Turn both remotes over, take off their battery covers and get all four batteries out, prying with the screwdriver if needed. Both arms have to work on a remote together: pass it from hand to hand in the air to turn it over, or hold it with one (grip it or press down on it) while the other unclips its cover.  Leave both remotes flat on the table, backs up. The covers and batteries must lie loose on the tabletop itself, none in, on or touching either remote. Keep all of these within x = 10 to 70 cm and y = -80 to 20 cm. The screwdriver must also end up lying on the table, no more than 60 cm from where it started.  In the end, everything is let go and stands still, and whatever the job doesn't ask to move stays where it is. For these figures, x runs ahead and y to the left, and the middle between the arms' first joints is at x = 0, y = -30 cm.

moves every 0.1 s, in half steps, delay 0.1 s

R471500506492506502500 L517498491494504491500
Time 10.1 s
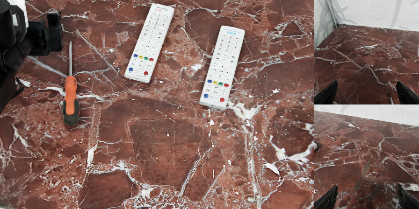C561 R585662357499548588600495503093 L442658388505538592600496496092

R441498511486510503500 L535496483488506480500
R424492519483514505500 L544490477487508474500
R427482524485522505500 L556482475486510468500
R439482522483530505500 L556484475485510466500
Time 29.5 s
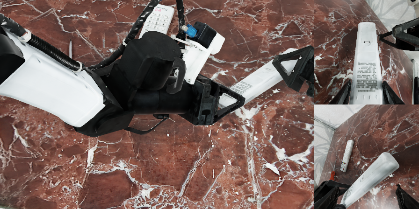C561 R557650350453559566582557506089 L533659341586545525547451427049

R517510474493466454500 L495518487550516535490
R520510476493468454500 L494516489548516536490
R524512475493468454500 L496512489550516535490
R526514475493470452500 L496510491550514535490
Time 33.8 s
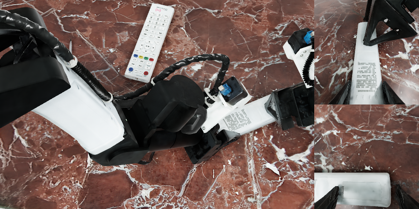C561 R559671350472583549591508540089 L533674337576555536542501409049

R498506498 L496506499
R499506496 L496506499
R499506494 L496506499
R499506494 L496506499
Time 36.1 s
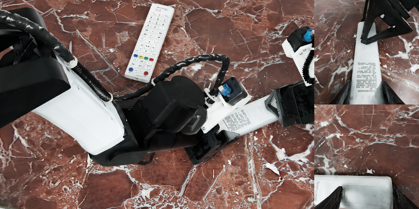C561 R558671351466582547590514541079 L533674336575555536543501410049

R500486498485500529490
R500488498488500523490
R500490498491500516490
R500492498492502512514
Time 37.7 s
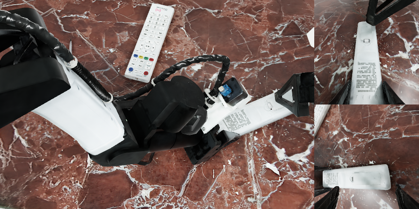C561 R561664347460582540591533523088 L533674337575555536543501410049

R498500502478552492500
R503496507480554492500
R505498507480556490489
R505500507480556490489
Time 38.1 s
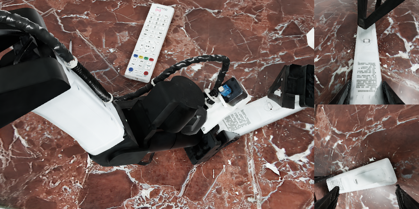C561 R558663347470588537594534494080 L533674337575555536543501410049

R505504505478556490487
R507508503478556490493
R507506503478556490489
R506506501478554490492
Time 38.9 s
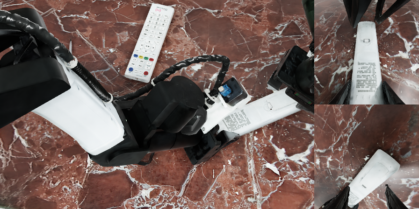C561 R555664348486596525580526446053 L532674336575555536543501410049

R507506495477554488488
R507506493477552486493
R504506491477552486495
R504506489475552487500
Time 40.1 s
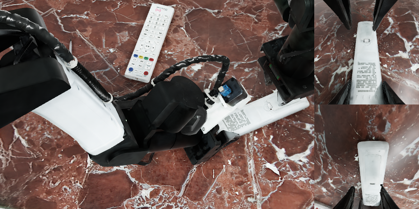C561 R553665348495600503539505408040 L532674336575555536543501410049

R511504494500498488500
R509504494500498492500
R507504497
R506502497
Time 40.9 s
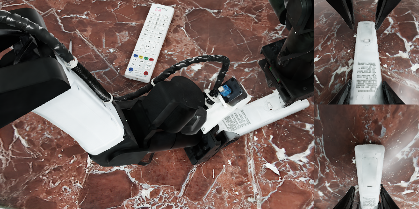C561 R554665347500600503540503408040 L532674336575555536543501410049

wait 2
R500508500498498500500
R500514498498498498500
R500520498
R500526500497498496500
R498526502
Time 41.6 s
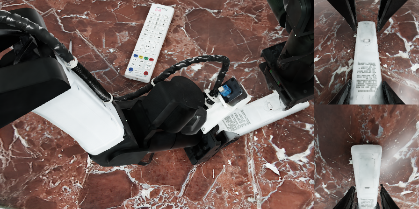C561 R554667346501600501540501408040 L532674336575555536543501410049

R499528504
R497526505
R497520505
R497514507
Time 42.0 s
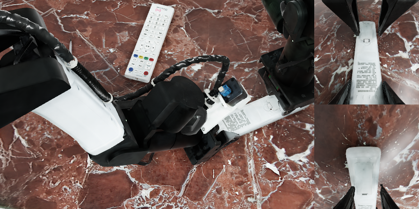C561 R555669345502600501540500408040 L532674336575555536543501410049

R495510507
R497510505
R497510505
R497510505
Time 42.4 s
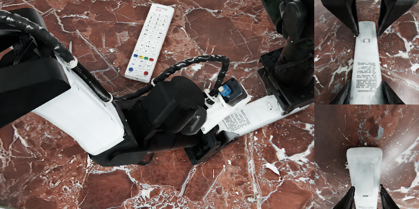C561 R555670346502600501540500408040 L532674336575555536543501410049

R496508503
R498504502
hold
hold
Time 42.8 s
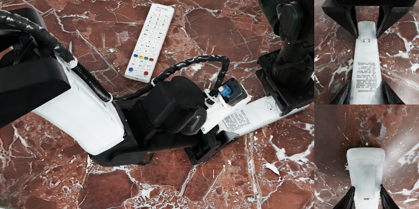C561 R554671346502600501541500409040 L532674336575555536543501410049

R500500500500500498495
R500500500500500498495
R500500500500500498494
R500500500500500500494
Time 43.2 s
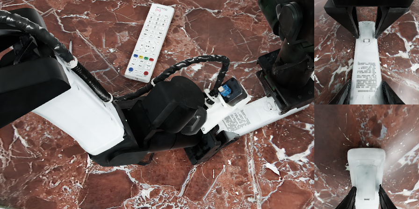C561 R554671346503600502541500409034 L532674336575555536543501410049

R500500500500500500494
R500500500500500500494
R500500500500500500494
R500500500500500500494
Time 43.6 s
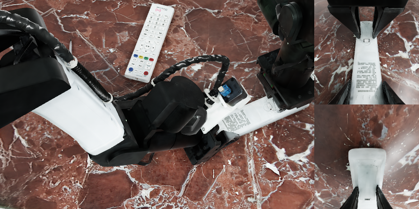C561 R554671346503600502541500409025 L532674336575555536543501410049

R500500500500500500494
R500500500500500500494
R500494500494500511495
R500486502488500525495
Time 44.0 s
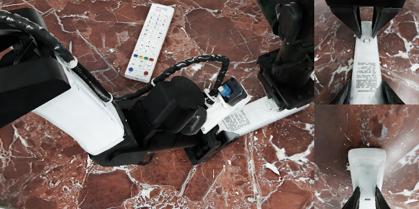C561 R554671346503600502541500409024 L532674336575555536543501410049

R500480502484500536507
R498478500480498543500
R489478494486498533500
R480480492492498520500
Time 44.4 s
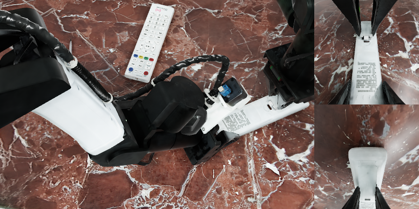C561 R554669347487599494541500409024 L532674336575555536543501410049

R475474488496498511500
R473466487498500509500
R492458481502500498500
R511452473507500484500
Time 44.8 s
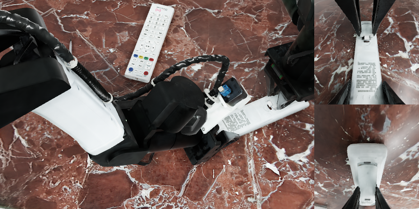C561 R553669345486599492543498409024 L532674336575555536543501410049

R542452465512502479500
R569460456514504477500
R583480453512504477500
R580494462512504479500
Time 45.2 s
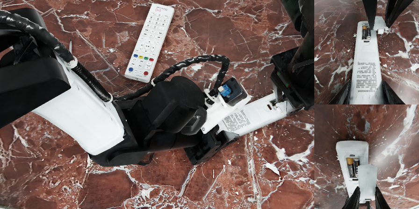C561 R560665337498600495543496410024 L532674336575555536543501410049

R563496480511502486500
R538508497513500491500
R520514508511500496500
R512522508510500500500
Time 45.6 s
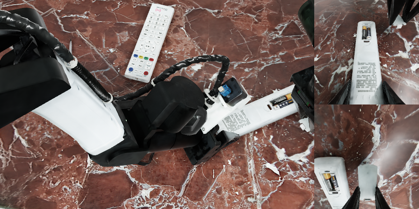C561 R566668334504600497542496409024 L532674336575555536543501410049

R510520508508500500500
R510520508508502500500
R510512508506502501500
R509512506
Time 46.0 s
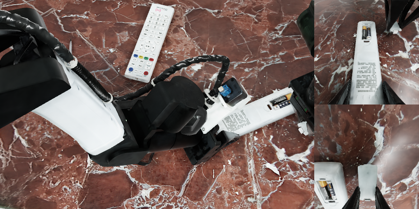C561 R566671335504600500542498409024 L532674336575555536543501410049

R509514506
R509518502
R509520502
R509518502
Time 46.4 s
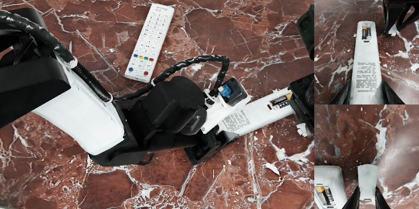C561 R566673335504600500542498409024 L532674336575555536543501410049

R509510502
R508506500
R508502500
R508502500
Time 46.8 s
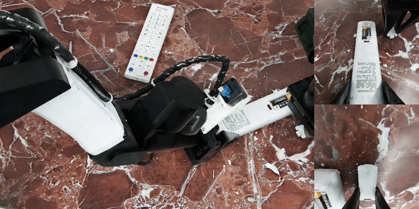C561 R566675335504600500542498409024 L532674336575555536543501410049

R508500500
R508500498
R508500498
R504500499
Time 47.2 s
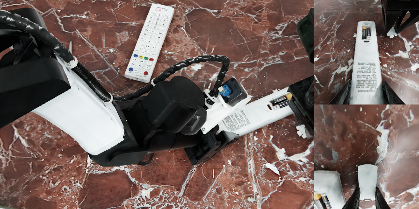C561 R567675335504600500542498409024 L532674336575555536543501410049

hold
hold
R500498500500500500514
R500498502502500500512
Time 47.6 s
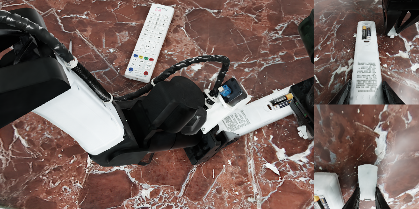C561 R567675335504600500542498409028 L532674336575555536543501410049

R500498500500500500507
hold
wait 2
R498454502502496500500
R499408504502492500500
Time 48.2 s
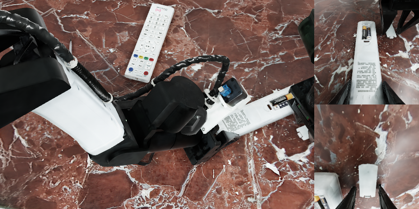C561 R567674335504600499542498409036 L532674336575555536543501410049

R496410513503476504500
R493430518505462505500
R493470507499452506500
R493490503495446505500
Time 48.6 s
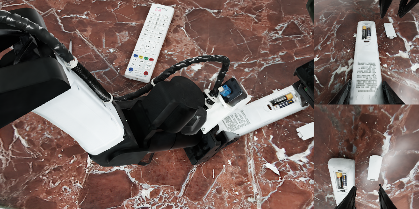C561 R567664337503600503557501418036 L532674336575555536543501410049

R488492512498444509510
R483492520500442510510
R481496520498442513516
R481498520498442513511
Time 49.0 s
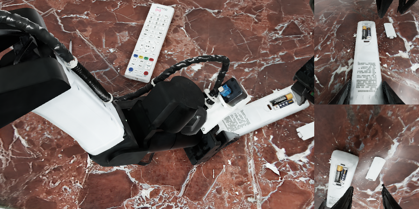C561 R567664339501600503574502433050 L532674336575555536543501410049

R482498522500440512516
R480498522500440512511
R480496522500440512512
R480496524500440512507
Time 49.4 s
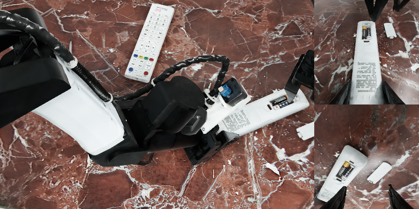C561 R566664342497600502591504460071 L532674336575555536543501410049

R480496522500440512500
R479498520500440512500
R479498520498440513500
R481498518499442515500
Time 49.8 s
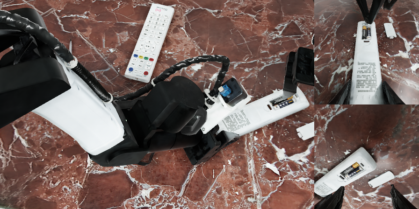C561 R564664345494600501599506487072 L532674336575555536543501410049

R481496520499442515500
R481496516499442515500
R479496518499440515500
R477498517499440515500
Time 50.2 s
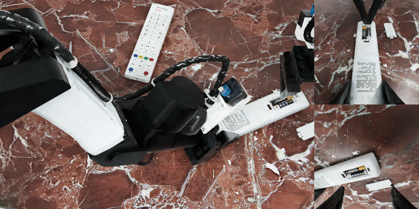C561 R563664348491600500599509511072 L532674336575555536543501410049

R478502514499446515500
R480506510498452513500
R481510508496458513500
R483506505496472511500
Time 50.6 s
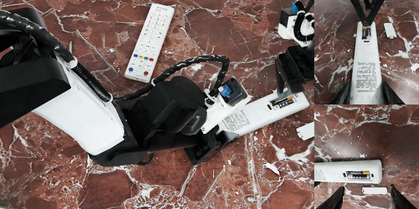C561 R562665350489599497593511535072 L532674336575555536543501410049

R485502505498482511500
R486498503498492511500
R486496503498496509500
R486496503498498509500
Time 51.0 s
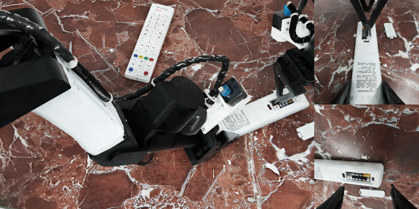C561 R562666350489599496590512541072 L532674336575555536543501410049

R486496503498498509500
R488498502498500509500
R492500500497500507500
R495502497
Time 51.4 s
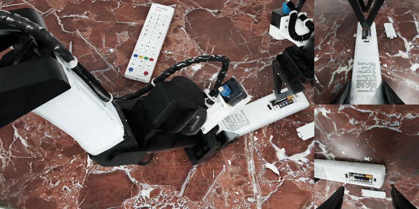C561 R561666351485599495590515542072 L532674336575555536543501410049

hold
hold
hold
hold
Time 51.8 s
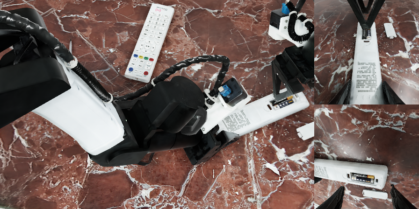C561 R560666351484599495589517541072 L532674336575555536543501410049

R500516498
R500528498502502500500
R499532496
R501536494
R500534498
R500528498
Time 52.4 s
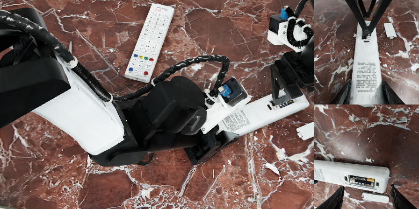C561 R560669350484599495589517541072 L532674336575555536543501410049

R500520498
R499514496
R497512494
R492512491
